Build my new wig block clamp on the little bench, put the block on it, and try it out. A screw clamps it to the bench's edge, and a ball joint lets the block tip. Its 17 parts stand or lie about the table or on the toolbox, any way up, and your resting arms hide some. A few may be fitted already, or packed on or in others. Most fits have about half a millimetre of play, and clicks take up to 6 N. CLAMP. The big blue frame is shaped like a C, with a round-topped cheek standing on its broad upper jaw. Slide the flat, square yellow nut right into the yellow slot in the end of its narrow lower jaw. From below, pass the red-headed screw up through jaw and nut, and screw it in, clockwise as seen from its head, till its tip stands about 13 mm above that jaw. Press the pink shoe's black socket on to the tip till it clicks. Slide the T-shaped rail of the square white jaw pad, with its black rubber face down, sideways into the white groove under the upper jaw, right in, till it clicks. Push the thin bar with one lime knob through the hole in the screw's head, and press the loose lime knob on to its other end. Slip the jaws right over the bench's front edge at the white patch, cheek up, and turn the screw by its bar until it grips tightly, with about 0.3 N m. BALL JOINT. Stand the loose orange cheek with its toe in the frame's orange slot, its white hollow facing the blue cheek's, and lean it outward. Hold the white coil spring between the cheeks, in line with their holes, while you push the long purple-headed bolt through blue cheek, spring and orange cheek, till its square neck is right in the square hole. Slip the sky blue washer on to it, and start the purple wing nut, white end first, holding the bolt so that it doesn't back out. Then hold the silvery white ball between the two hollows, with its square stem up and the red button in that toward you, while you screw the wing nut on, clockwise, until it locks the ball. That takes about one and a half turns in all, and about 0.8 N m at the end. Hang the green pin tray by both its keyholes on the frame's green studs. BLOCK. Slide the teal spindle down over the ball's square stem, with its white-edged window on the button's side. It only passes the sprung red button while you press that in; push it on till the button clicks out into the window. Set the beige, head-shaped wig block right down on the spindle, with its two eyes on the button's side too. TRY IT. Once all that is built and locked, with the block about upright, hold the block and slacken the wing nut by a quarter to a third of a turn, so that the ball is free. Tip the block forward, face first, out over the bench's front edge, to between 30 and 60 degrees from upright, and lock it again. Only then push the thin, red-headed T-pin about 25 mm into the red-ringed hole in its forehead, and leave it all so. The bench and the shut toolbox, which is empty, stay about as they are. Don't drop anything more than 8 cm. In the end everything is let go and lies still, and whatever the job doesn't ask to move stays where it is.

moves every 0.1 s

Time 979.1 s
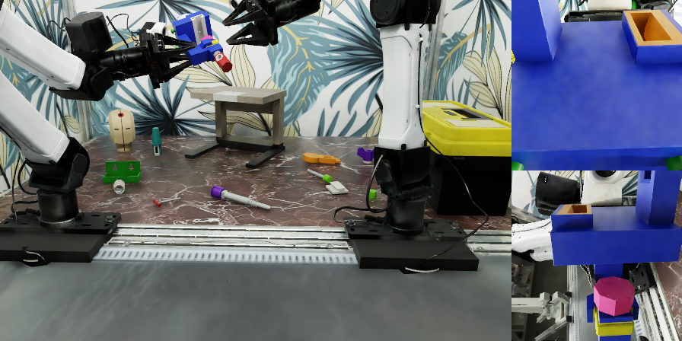C519 R484504468412534467512583555041 L471511464598485514494416447026

R500502503
R500502501
hold
hold
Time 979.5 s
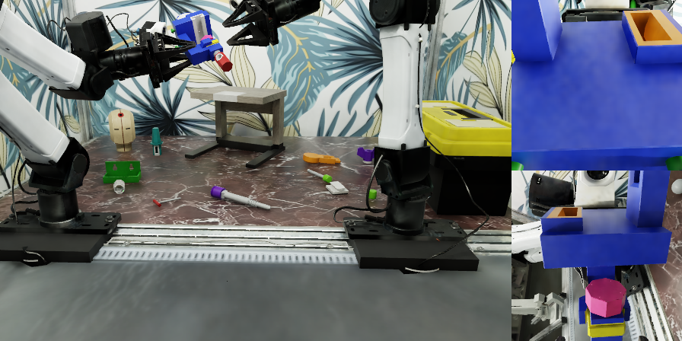C519 R484504469412536469513582556041 L471511464598484514494416446026

hold
hold
R501500498
R501499498
